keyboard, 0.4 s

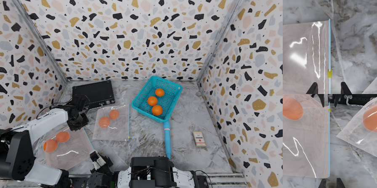R -229 762 187, -57 32 76, 80 -1 60, 13. L -355 734 353, -16 97 19, 79 1 61, 27. Camera 792, 2 77 64, 100 -2 0

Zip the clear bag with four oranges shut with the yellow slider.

R> a5 f1 w6 L> a3 f11 w1 x1
